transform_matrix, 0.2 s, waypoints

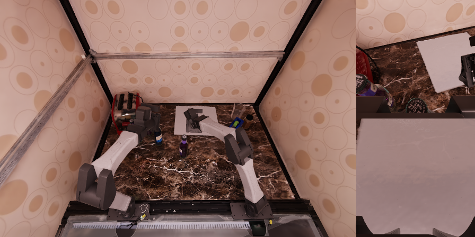R 467 -49 27, 59 -4 -81, -6 -100 1, 53. L 403 185 181, 78 -26 -56, -31 -95 1, 27. Camera -125 62 876, 64 -1 -77, -1 -100 0
right matrix: 0.804 -0.059 0.592 0.467 -0.040 -0.998 -0.044 -0.049 0.593 0.012 -0.805 0.027; gripper: 0.053
left matrix: 0.539 -0.312 0.782 0.403 -0.166 -0.950 -0.265 0.185 0.826 0.013 -0.564 0.181; gripper: 0.027

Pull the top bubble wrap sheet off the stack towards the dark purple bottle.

right matrix: 0.823 -0.047 0.567 0.462 -0.031 -0.999 -0.038 -0.051 0.568 0.014 -0.823 0.021; gripper: 0.052
left matrix: 0.493 -0.262 0.830 0.420 -0.130 -0.965 -0.227 0.198 0.860 0.004 -0.510 0.190; gripper: 0.000
